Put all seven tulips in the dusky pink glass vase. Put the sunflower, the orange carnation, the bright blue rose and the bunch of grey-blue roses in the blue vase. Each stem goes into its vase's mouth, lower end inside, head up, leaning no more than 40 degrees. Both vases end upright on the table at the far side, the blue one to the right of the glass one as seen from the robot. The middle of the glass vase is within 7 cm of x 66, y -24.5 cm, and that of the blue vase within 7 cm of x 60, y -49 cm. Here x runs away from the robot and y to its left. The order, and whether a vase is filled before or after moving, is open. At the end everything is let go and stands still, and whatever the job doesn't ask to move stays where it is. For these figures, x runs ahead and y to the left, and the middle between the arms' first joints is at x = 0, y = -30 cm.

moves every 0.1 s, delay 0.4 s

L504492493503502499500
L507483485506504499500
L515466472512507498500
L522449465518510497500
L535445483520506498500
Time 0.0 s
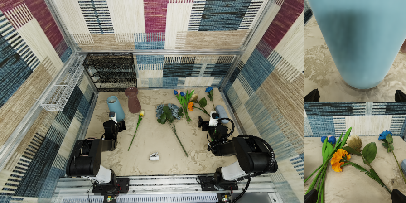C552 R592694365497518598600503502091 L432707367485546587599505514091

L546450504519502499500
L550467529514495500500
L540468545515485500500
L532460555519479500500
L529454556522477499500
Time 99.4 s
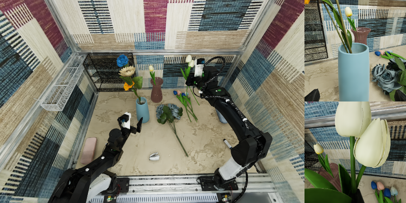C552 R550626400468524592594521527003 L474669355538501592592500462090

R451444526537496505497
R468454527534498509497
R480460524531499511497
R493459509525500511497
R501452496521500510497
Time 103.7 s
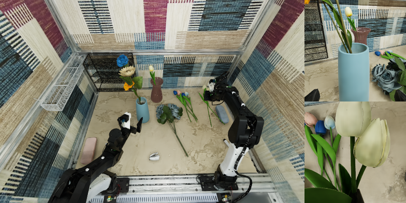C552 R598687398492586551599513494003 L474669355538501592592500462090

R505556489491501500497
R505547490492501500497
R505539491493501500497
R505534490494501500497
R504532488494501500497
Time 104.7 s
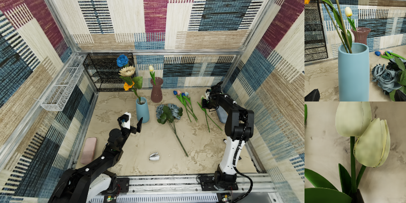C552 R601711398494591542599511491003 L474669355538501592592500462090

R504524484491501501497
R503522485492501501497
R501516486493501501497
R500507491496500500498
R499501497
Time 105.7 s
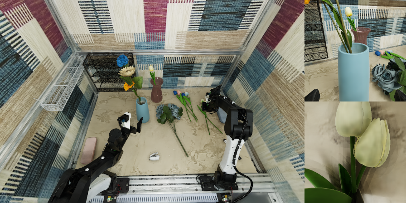C552 R602717394494593536599511490003 L474669355538501592592500462090

R500497500500500500514
R499496500500500500512
R500489499500500500509
R500481498
R501467499
R502452502503500498500
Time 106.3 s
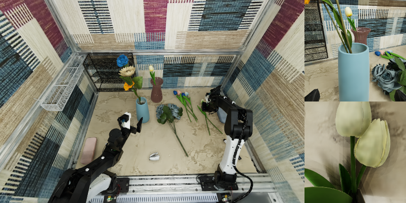C552 R602718394494594535599510489014 L474669355538501592592500462090

R504444521504500495500
R505441536505500492500
R503451540504500491500
R501477528498500492500
R497504505492500495500
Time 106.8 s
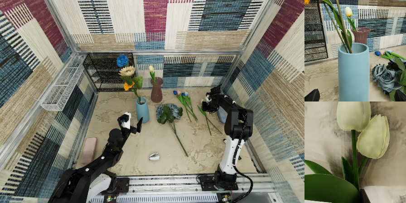C552 R603714393494595531599510489014 L474669355538501592592500462090

R498511495492500497500
R499506491494500498500
R500499497
R499497500
R498497502
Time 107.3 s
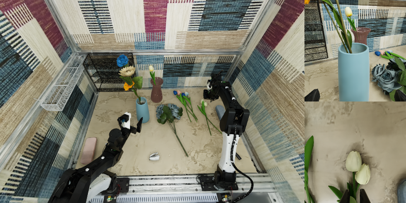C552 R605698408503592538599501489014 L474669355538501592592500462090

R498498502
R498499502
R498500501
R499500501
hold
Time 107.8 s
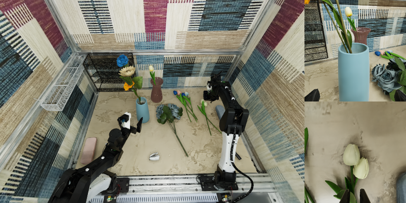C552 R605699406504594535599500489014 L474669355538501592592500462090

hold
hold
R500505513502498500529
R501510526503496500529
R500520539505493500517
R500529542505492500500
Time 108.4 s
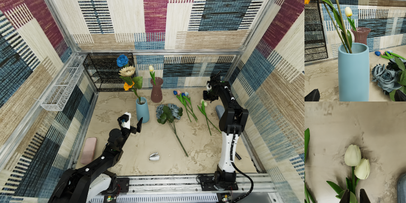C552 R604698406504594535599500489014 L474669355538501592592500462090

R498534527502493501500
R498533514500495502500
R498524504500497502500
R499516505502498502500
R495512505503498502500
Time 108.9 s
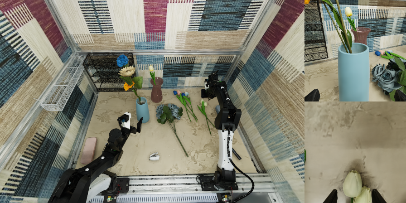C552 R605706418504591540600498494043 L474669355538501592592500462090

R492504507504498501500
R487498507505498501500
R482492507505497501500
R478493503503496501500
R476493501502496502500
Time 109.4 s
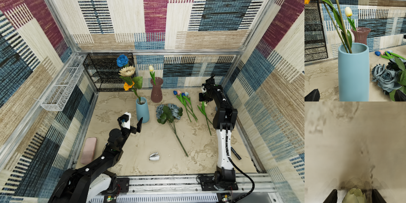C552 R605718419502593536600499497043 L474669355538501592592500462090

R477493499501497502500
R478493498501497502500
R479493495500497502500
R480493493500496502500
R486494487499495501500
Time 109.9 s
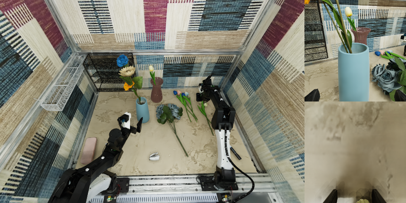C552 R599718421501592540600499501043 L474669355538501592592500462090

R492494482498494501500
R496495479497494501500
R499495477497495502500
R500496477498496502500
R500496476498496501500
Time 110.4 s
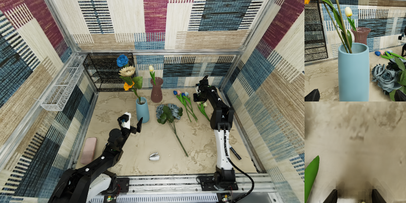C552 R593718420499592540600498505043 L474669355538501592592500462090

R500496477498496501500
R501497477498497501500
R502498478497497501500
R503498479497498501500
R503498484498498501500
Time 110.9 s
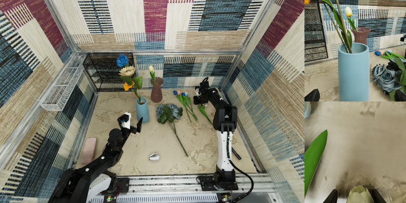C552 R592718413497593538599499511043 L474669355538501592592500462090

R503498487
R503498489
R503497490
R503498490497500502500
R503498490497500502500
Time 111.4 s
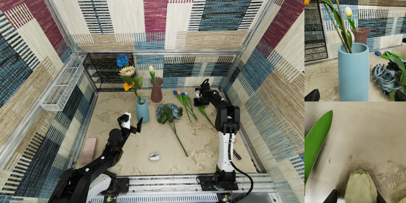C552 R592718408496593537599498514043 L474669355538501592592500462090

R503498491
R503498493
R502497495
R500497499
R500497500
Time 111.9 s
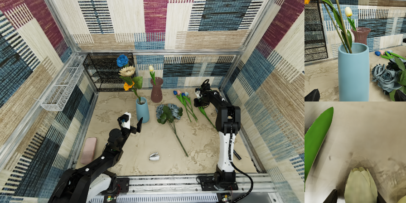C552 R592718407495593536599500514043 L474669355538501592592500462090

R499497502
R500497502
R500497503
R500497503
R500497503
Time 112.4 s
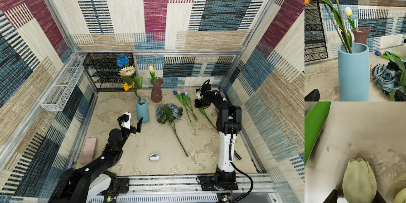C552 R593718405495594534599500514043 L474669355538501592592500462090

R500497503
R500497503
R500497503
R500497500502498500493
R501497498501496500493
R502498494501492500500
R503498493502490500500
R504498492502489500500
R503497495503490500500
R500497500503492500500
R499497503503494500500
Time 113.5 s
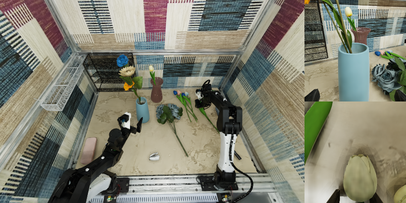C552 R593718403494594533598500518037 L474669355538501592592500462090

R498497505503496500500
R498497505503498501500
R498497505503498501500
R499497505503499501500
R499498504
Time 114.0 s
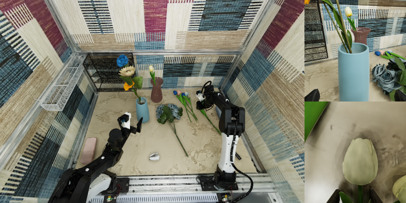C552 R595718400491595531597500526037 L474669355538501592592500462090

R500498503
hold
hold
hold
hold
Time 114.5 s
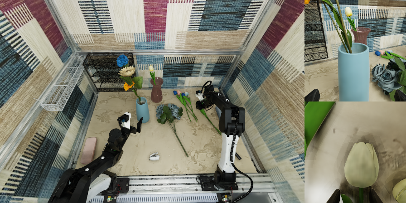C552 R594718401490594533596501527037 L474669355538501592592500462090

hold
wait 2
R500502500500500500463
R500503500500500500463
R500503500500500500484
R500502500
